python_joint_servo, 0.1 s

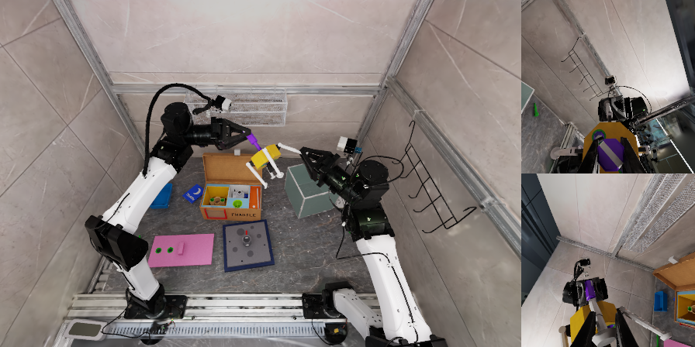R joints 6 56 67 -5 -34 75, 299 -178 483, 75 65 8, 26 -18 -95, 18. L joints -23 102 112 -4 66 -66, 351 -12 509, 0 -100 4, -48 4 87, 19. Camera -131 -48 905, 65 -1 -76, 0 -100 1
right.servo_j([0.113, 0.972, 1.161, -0.084, -0.599, 1.313])
right.gripper.move(0.018)
left.servo_j([-0.399, 1.782, 1.949, -0.063, 1.156, -1.152])
left.gripper.move(0.019)

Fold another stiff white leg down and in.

right.servo_j([0.113, 0.970, 1.159, -0.090, -0.602, 1.321])
right.gripper.move(0.015)
left.servo_j([-0.399, 1.782, 1.948, -0.063, 1.156, -1.152])
left.gripper.move(0.000)
